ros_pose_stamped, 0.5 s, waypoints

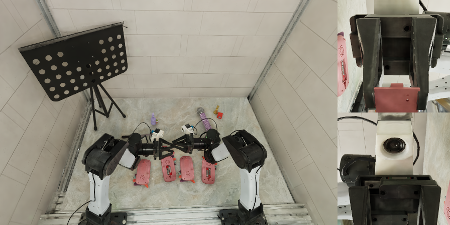R 314 -12 137, -1 100 -1, -2 -1 -100, 24. L 284 6 137, -1 -100 -1, 3 -1 100, 53. Camera -106 53 902, 63 -4 -78, -3 -100 3
right_pose: {position: {x: 0.3136, y: -0.0125, z: 0.1369}, orientation: {x: -0.709, y: 0.005, z: 0.009, w: 0.705}}
right_gripper: {position: 0.0236}
left_pose: {position: {x: 0.2842, y: 0.0056, z: 0.1373}, orientation: {x: 0.709, y: 0.008, z: -0.012, w: 0.705}}
left_gripper: {position: 0.0526}

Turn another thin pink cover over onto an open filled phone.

right_pose: {position: {x: 0.3135, y: -0.0124, z: 0.1369}, orientation: {x: -0.709, y: 0.005, z: 0.009, w: 0.705}}
right_gripper: {position: 0.0131}
left_pose: {position: {x: 0.2847, y: 0.0054, z: 0.1379}, orientation: {x: 0.707, y: 0.005, z: -0.009, w: 0.707}}
left_gripper: {position: 0.0100}
